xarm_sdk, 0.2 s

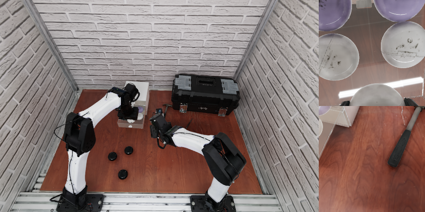R 363 -56 96, 66 17 -74, 22 -98 -3, 61. L 415 110 103, 13 -8 -99, -10 -99 7, 50. Camera -116 -48 884, 63 -1 -78, 1 -100 1
right.set_servo_cartesian([362.8, -55.6, 95.7, -177.8, -42.6, 11.0])
right.set_gripper_position(586)
left.set_servo_cartesian([415.4, 110.1, 103.4, 176.2, -7.9, -5.1])
left.set_gripper_position(482)

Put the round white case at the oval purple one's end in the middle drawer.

right.set_servo_cartesian([362.4, -55.3, 93.9, -178.0, -42.3, 11.3])
right.set_gripper_position(579)
left.set_servo_cartesian([419.5, 108.6, 79.2, 175.8, -9.3, -5.0])
left.set_gripper_position(373)
